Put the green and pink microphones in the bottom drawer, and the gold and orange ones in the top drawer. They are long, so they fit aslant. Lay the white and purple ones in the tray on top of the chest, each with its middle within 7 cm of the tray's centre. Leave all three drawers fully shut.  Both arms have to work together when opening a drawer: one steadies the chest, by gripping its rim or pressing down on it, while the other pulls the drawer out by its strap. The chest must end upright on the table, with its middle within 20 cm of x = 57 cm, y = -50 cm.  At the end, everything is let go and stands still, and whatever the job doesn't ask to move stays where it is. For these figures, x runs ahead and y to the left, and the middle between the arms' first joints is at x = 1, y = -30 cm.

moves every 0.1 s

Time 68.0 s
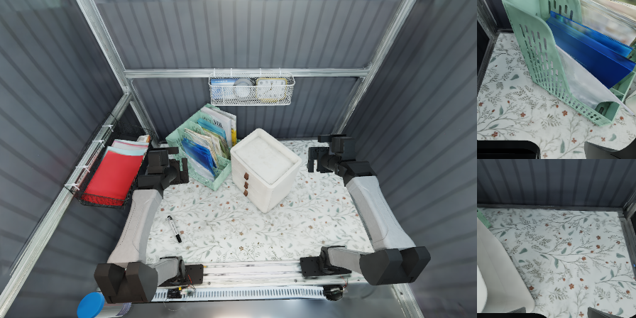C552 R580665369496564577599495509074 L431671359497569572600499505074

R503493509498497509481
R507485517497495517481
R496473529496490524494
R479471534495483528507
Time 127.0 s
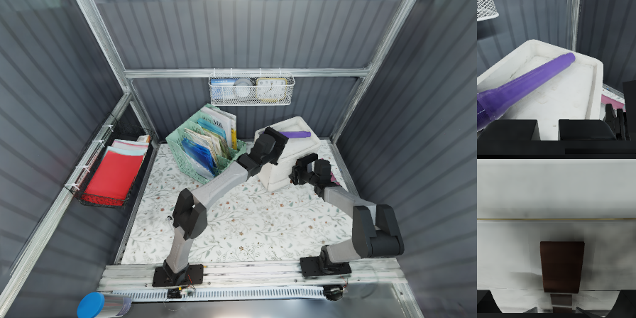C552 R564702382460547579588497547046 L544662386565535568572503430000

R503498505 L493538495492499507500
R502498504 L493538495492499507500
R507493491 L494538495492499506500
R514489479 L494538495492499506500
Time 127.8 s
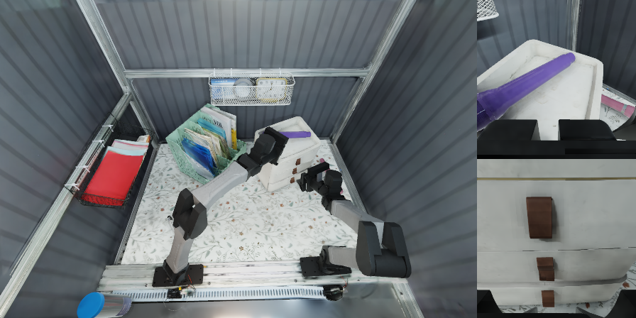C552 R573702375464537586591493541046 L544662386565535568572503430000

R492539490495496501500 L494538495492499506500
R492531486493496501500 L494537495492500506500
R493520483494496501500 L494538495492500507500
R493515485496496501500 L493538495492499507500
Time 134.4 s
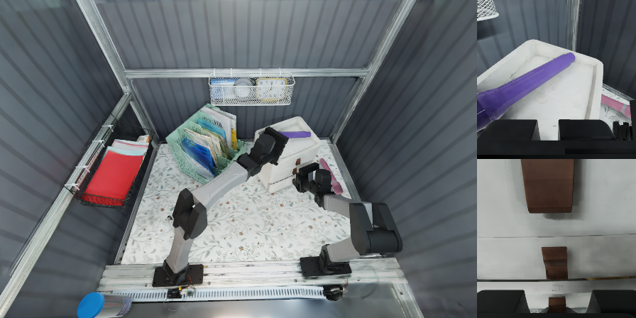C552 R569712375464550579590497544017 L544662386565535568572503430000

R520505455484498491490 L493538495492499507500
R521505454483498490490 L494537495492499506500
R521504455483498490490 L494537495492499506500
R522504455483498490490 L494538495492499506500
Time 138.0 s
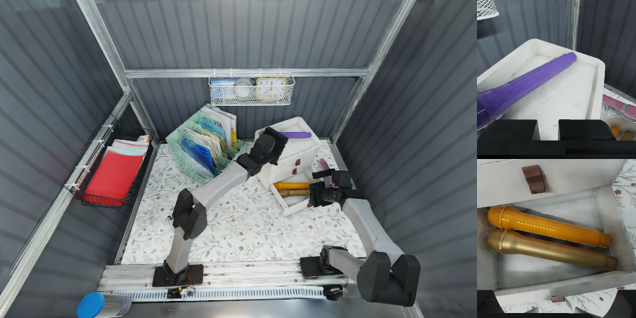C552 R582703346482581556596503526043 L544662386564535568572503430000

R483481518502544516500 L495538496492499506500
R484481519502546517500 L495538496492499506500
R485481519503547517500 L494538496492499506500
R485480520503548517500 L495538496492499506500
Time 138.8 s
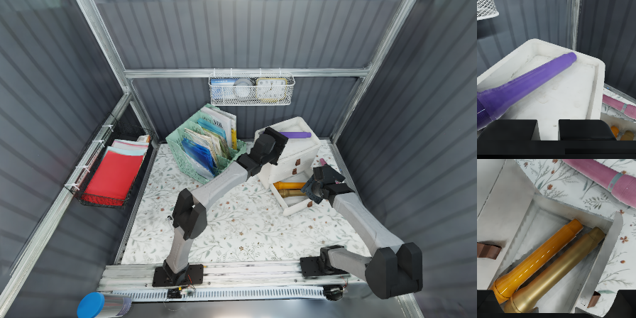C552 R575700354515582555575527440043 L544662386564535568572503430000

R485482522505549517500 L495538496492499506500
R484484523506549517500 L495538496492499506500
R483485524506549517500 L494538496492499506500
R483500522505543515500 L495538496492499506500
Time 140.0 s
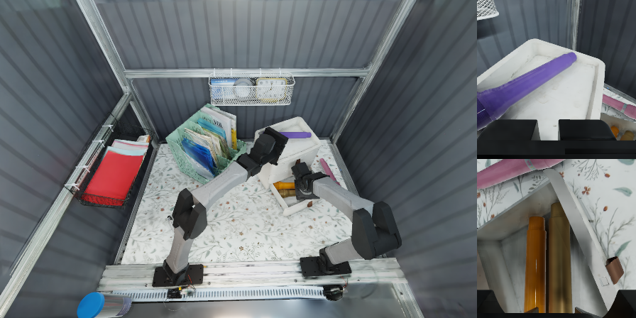C552 R572710362534587535508535407043 L544662386564535568572503430000

R492502498 L494538496492499506500
R494502497 L495538496492499506500
R496501498 L495538496492499506500
R497501499 L495538496492499506500
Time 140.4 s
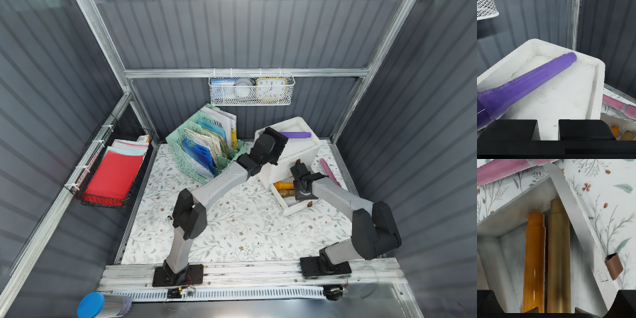C552 R570710362534587535509535407043 L544662386564535568572503430000

R498500500 L494538496492499506500
L495538496492499506500
L494538496492499506500
L495538496492499506500
R495507502496499501500 L495538496492499506500
R492514505493498500500 L495538496492499506500
R492519507492498500500 L495538496492499506500
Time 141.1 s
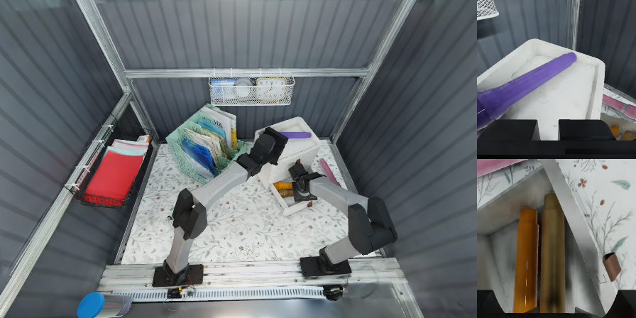C552 R570715361534589530510529405043 L544662386564535568572503430000

R492514512494498501500 L495538496492499506500
R493511512497498501500 L494538496492499506500
R495514509497498501500 L494538496492499506500
R497506508 L494538496492499506500
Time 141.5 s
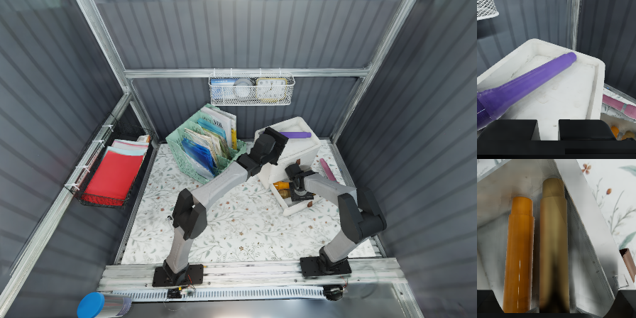C552 R568721363534591526510524403043 L544662386564535568572503430000

R498499507 L495538496492499506500
R499496506 L494538496492499506500
R499496506 L495538496492499506500
R499496506 L495538496492499506500
R499496506 L495538496492499506500
R500496506 L495538496492499506500
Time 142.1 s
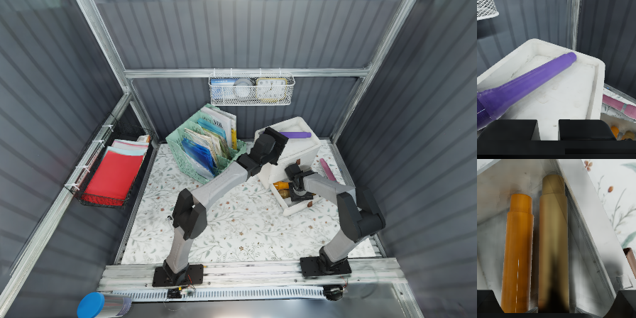C552 R568721363533591526511523403043 L544662386564535568572503430000

R499496506 L495538496492499506500
R499496505 L495538496492499506500
R500498503 L495538496492499506500
L495538496492499506500
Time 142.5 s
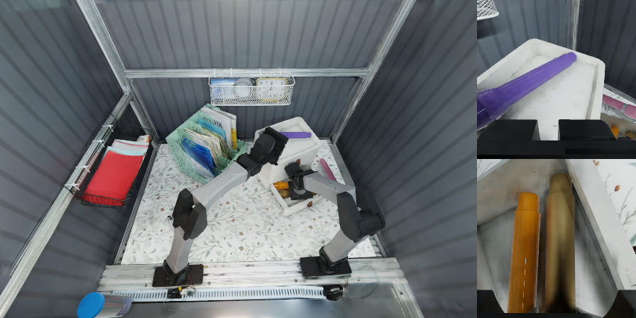C552 R567720364533591527512525404043 L544662386564535568572503430000

L495538496492499506500
L495538496492499506500
R500500500501500500460 L495538496492499506500
R500500500501500500460 L495538496492499506500
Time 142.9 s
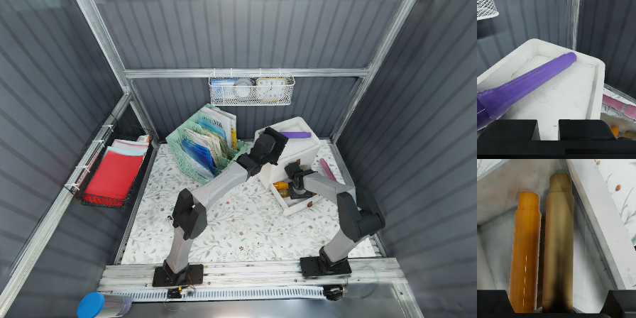C552 R567720365532591528512525404032 L544662386564535568572503430000

R501500499500500500468 L495538496492499506500
R501500498500500500468 L494538496492499506500
R501500498500500500468 L495538496492499506500
R499490501503500500490 L495538496492499506500
R498478505507501500490 L494538496492499506500
R498466507509501501490 L495538496492499506500
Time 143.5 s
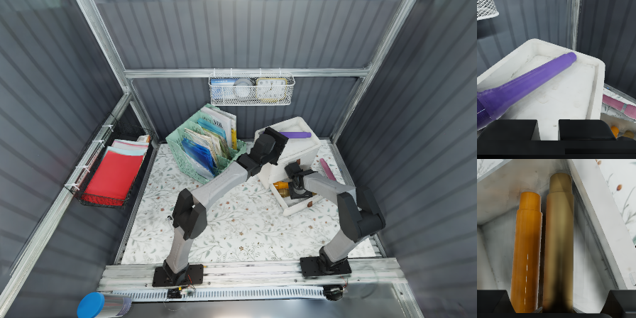C552 R567719365532590528512526404032 L544662386564535568572503430000

R498454509511501501490 L494538496492499506500
R498442510509501500490 L495538496492499506500
R498435509505501500490 L495538496492499506500
R506435503500496499490 L495538496492499506500
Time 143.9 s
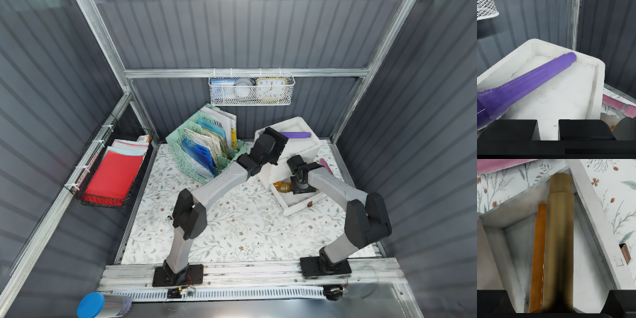C552 R567705365532590528512526404032 L544662386564535568572503430000

R513437497497492498490 L495538496492499506500
R529461481496482497490 L495538496492499506500
R541485471497474496490 L495538496492499506500
R549503457494467495490 L495538496492499506500
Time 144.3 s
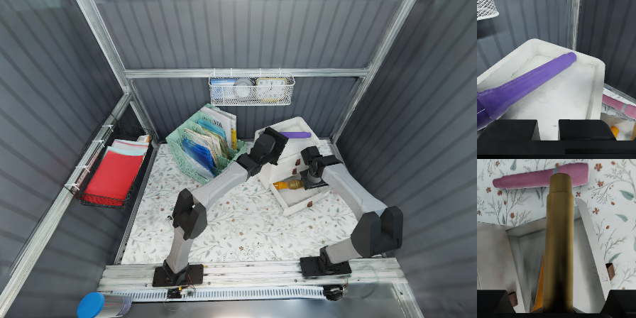C552 R577693361530590531525523406032 L544662386564535568572503430000

R550516448490462492490 L495538496492499506500
R548519447489458492490 L495538496492499506500
R546519448489456493490 L495538496492499506500
R545518448489455493490 L495538496492499506500
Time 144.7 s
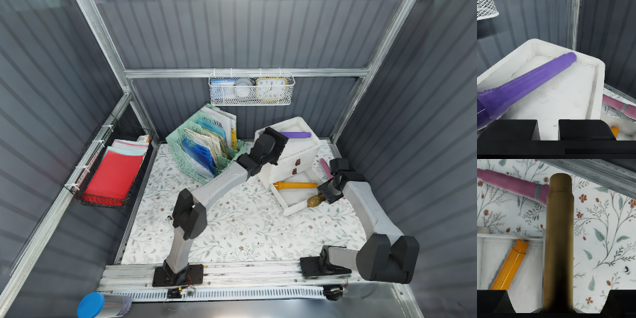C552 R595698346525592531555513417032 L544662386564535568572503430000

R544518449490454493490 L495538496492499506500
R544518450491454493490 L495538496492499506500
R544518452492453494490 L495538496492499506500
R543522455493454494490 L494538496492499506500
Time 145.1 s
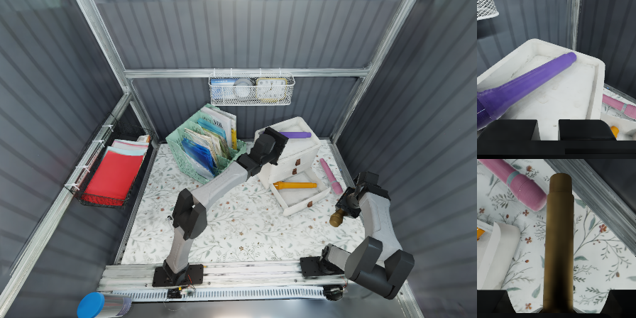C552 R612704330519594529581502441032 L544662386564535568572503430000

R541525458494455494490 L495538496492499506500
R525536471496465496490 L495538496492499506500
R511547484497474498490 L495538496492499506500
R498547491497483501490 L495538496492499506500
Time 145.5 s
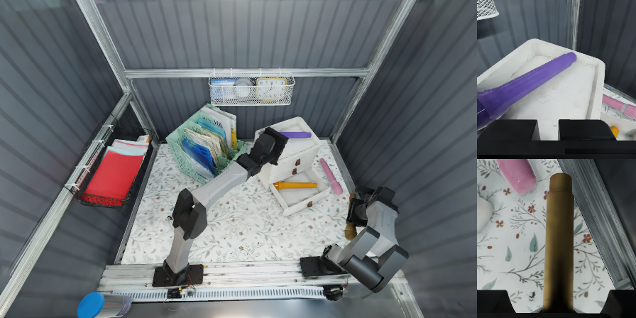C552 R622715322515594532594496467032 L544662386564535568572503430000

R492540491496490503490 L495538496492499506500
R494523493498495502490 L495538496492499506500
R494512494498498502490 L495538496492499506500
R495506495499499501526 L495538496492499506500
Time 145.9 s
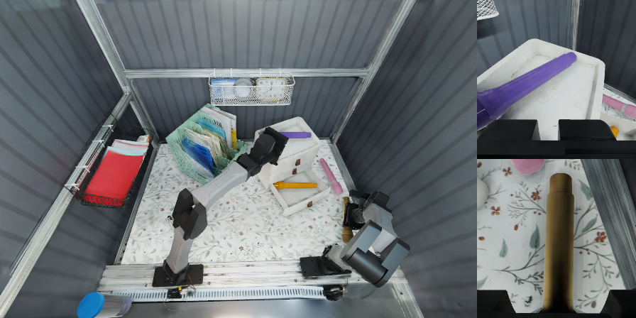C552 R621721321512594531596497473032 L544662386564535568572503430000

R496506495499500501526 L495538496492499506500
R495506495499500501525 L495538496492499506500
R495506495498500502505 L494538496492499506500
R496504495 L494538496492499506500
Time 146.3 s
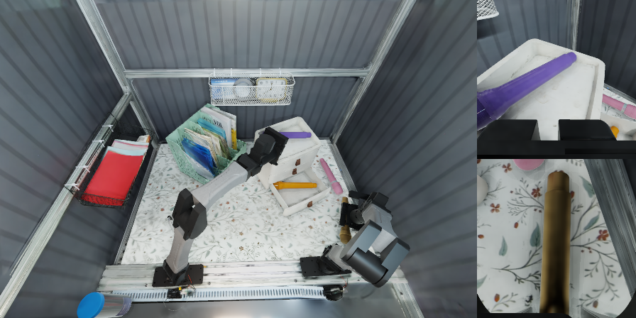C552 R620722321512594531596497473058 L544662386564535568572503430000

R498502497 L495538496492499506500
R498502498 L495538496492499506500
R498501498 L495538496492499506500
R499501499 L495538496492499506500
L494538496492499506500
L494538496492499506500
L495538496492499506500
L495538496492499506500
L495538496492499506500
L495538496492499506500
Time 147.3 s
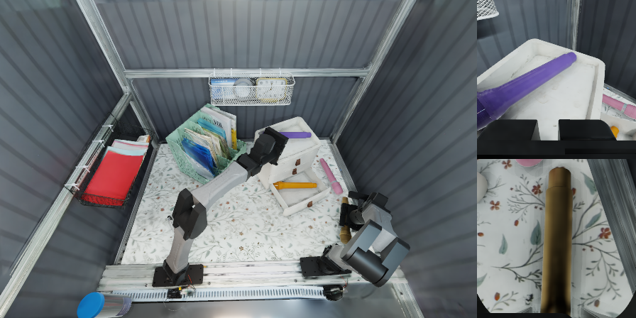C552 R620723320511595530596498473058 L544662386564535568572503430000

L495538496492499506500
R501495502 L495538496492499506500
R503490504 L495538496492499506500
R506477507 L495538496492499506500
R510465511503500497500 L495538496492499506500
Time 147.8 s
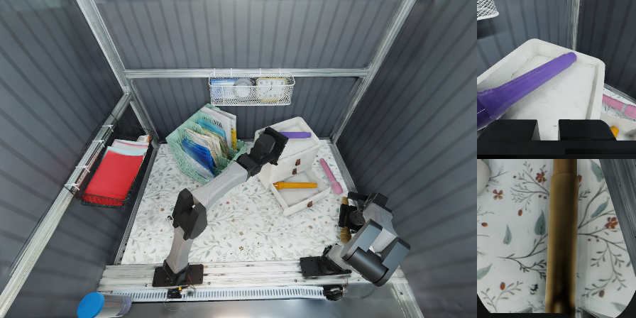C552 R618721318507596526596501473058 L544662386564535568572503430000

R504457526506507497488 L495538496492499506500
R494454536508514499488 L495538496492499506500
R480460549509525503500 L495538496492499506500
R471467556510533506500 L495538496492499506500
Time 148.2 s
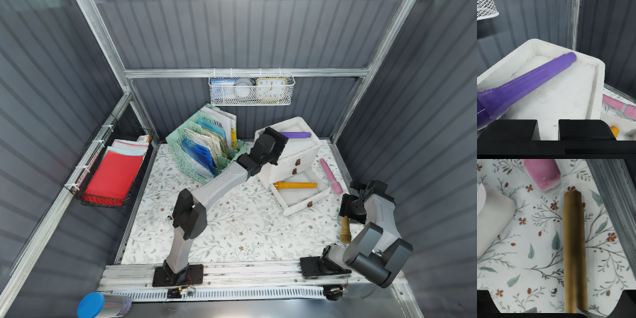C552 R613710328506595529593505464047 L544662386564535568572503430000

R464472558509539509500 L495538496492499506500
R461476558508543511500 L495538496492499506500
R461475559510545510500 L495538496492499506500
R462474560511546510500 L495538496492499506500
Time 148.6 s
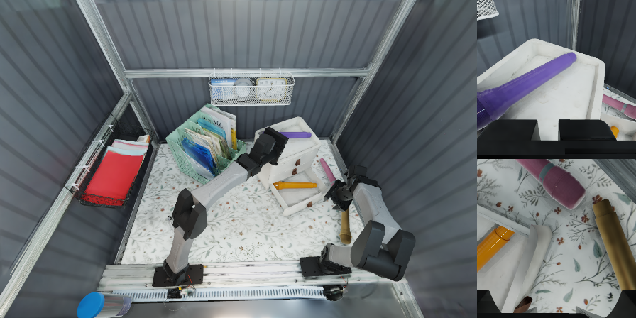C552 R599705344506595531574517435047 L544662386564535568572503430000

R463473563514547510500 L494538496492499506500
R464474565515548511500 L495538496492499506500
R463475565517549512500 L495538496492499506500
R464476566518550513500 L495538496492499506500
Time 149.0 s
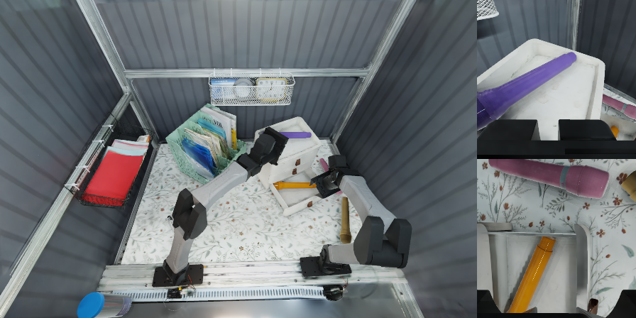C552 R585701361511592538541531414047 L544662386564535568572503430000

R474494554514542510500 L495538496492499506500
R484512542510534507500 L495538496492499506500
R496528525504523503500 L495538496492499506500
R500539511499514500500 L495538496492499506500
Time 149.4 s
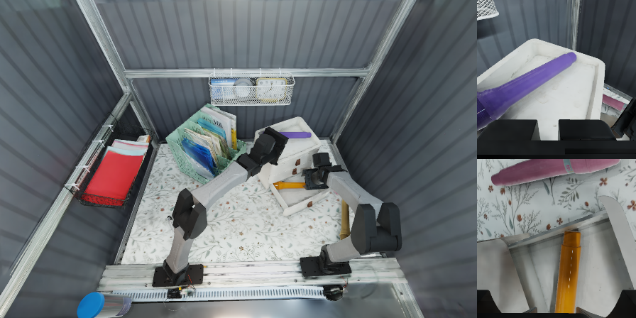C552 R579706373516589542512541409047 L544662386564535568572503430000

R503530502497508499500 L495538496492499506500
R501515501499504499500 L494538496492499506500
R500500505502503499500 L495538496492499506500
R500497506503502498500 L495538496492499506500
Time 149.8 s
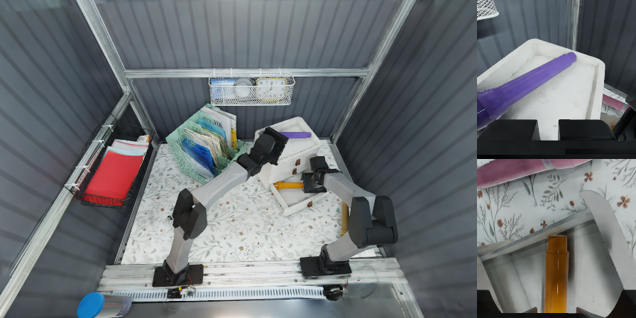C552 R580713372517591538508537407047 L544662386564535568572503430000

R500497505502502498500 L495538496492499506500
R500497504 L495538496492499506500
R499497504 L495538496492499506500
R499498504 L494538496492499506500
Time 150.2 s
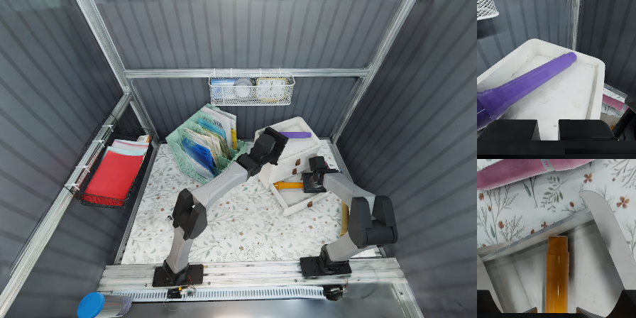C552 R580712373519590538507537408047 L544662386564535568572503430000

R500498503 L495538496492499506500
R500498502 L495538496492499506500
R500498502 L494538496492499506500
R499498502 L494538496492499506500
R499498502 L495538496492499506500
R499498502 L495538496492499506500
R500499502 L495538496492499506500
R500498502 L495538496492499506500
R499498502 L495538496492499506500
R499498502 L495538496492499506500
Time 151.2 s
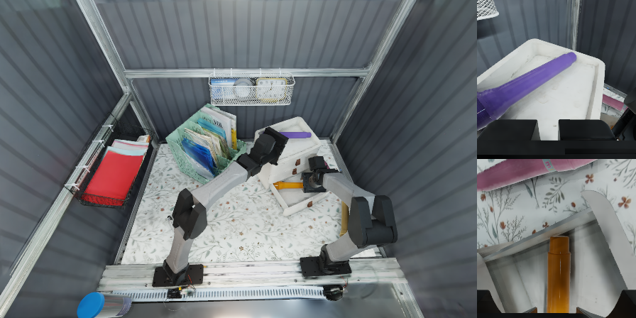C552 R580712373520590539507538408047 L544662386564535568572503430000

R500498501 L494538496492499506500
L494538496492499506500
L495538496492499506500
R499506503 L495538496492499506500
R498513504498500500500 L495538496492499506500
R497520505496501500500 L494538496492499506500
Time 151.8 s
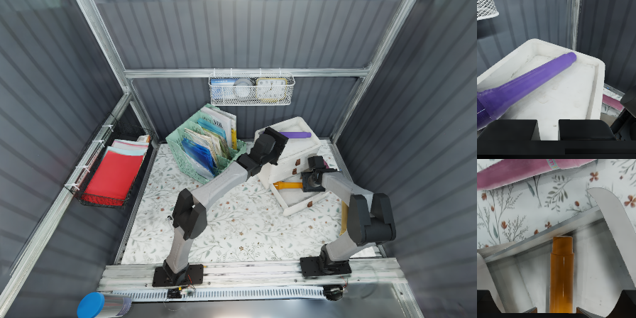C552 R580714375520590538507537408047 L544662386564535568572503430000

R496522504495501500500 L495538496492499506500
R497518506 L495538496492499506500
R499514507 L495538496492499506500
R500508505 L495538496492499506500
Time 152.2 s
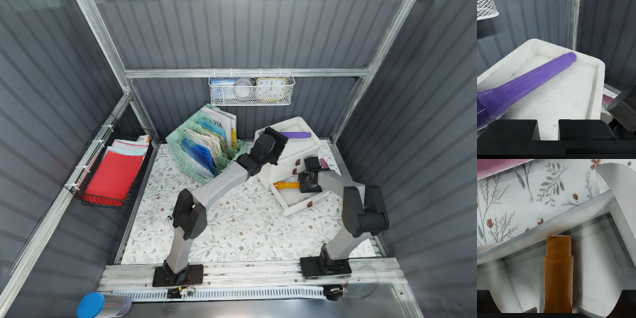C552 R579721376520592535507534406047 L544662386564535568572503430000

R500505501 L495538496492499506500
L495538496492499506500
L495538496492499506500
L495538496492499506500
L495538496492499506500
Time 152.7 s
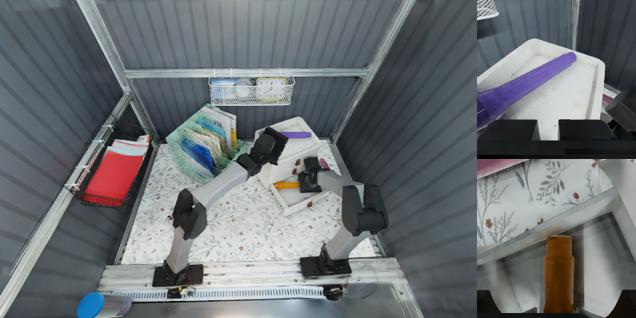C552 R579721377520591535507535406047 L544662386564535568572503430000

L495538496492499506500
R501502499 L495538496492499506500
R501502499 L495538496492499506500
L495538496492499506500
L495538496492499506500
L495538496492499506500
L495538496492499506500
L495538496492499506500
L495538496492499506500
L495538496492499506500
L495538496492499506500
L495538496492499506500
L495538496492499506500
R500501499500500500460 L494538496492499506500
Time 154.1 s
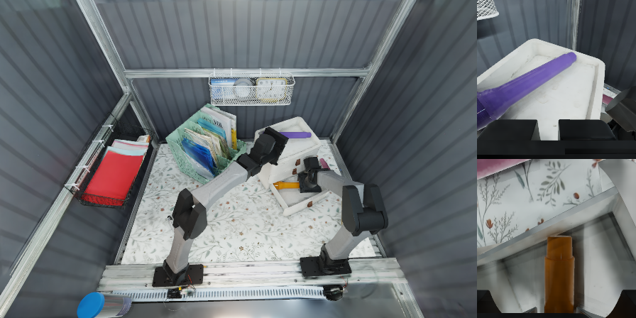C552 R579721377520591535506535406039 L544662386564535568572503430000

R500501499500500500460 L495538496492499506500
R501500499500500500469 L495538496492499506500
R501500498499500500470 L495538496492499506500
R501500498499500500470 L495538496492499506500
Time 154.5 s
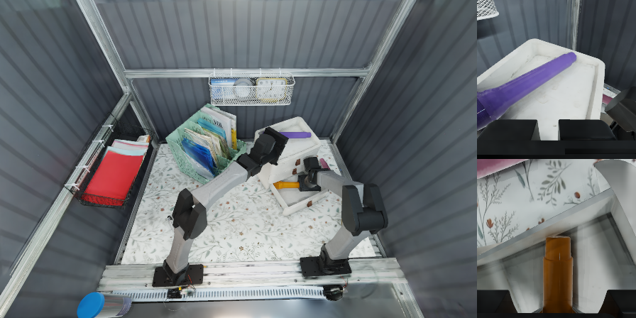C552 R579721377520591536506535407030 L544662386564535568572503430000

R501500498499500500470 L495538496492499506500
R504499490496500500490 L495538496492499506500
R508497482493500500490 L495538496492499506500
R509493477491499500490 L495538496492499506500
R510489476491498500490 L495538496492499506500
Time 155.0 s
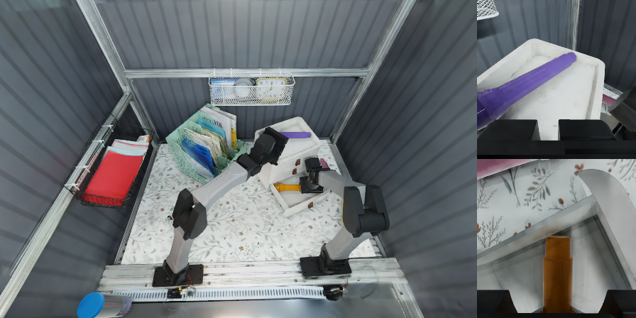C552 R580721372521594528505527404030 L544662386564535568572503430000

R506477486496497500490 L495538496492499506500
R503465497 L495538496492499506500
R499449507504498501490 L494538496492499506500
R497437514508498502490 L494538496492499506500
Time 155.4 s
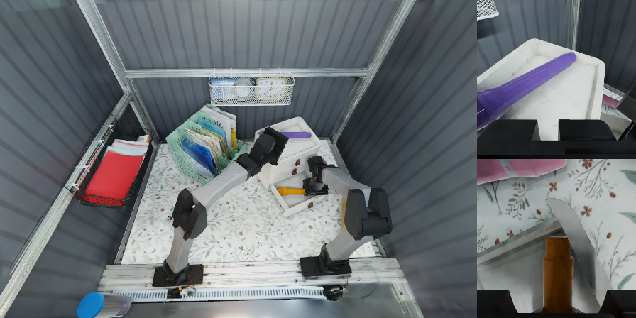C552 R583716365523596517506516402030 L544662386564535568572503430000

R496425515510497502490 L495538496492499506500
R495419513509497502490 L495538496492499506500
R484435493507484500490 L495538496492499506500
R474454475505471497490 L495538496492499506500
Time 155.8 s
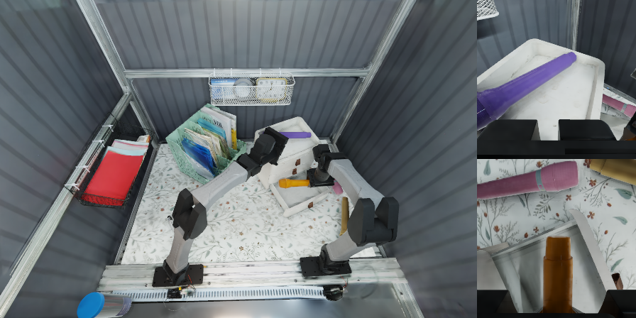C552 R581697365522595521513519403030 L544662386564535568572503430000

R465476454500460495490 L495538496492500506500
R462490446498455493490 L495538496492499506500
R463502440497453492490 L495538496492499506500
R463507439497453492490 L494538496492499506500
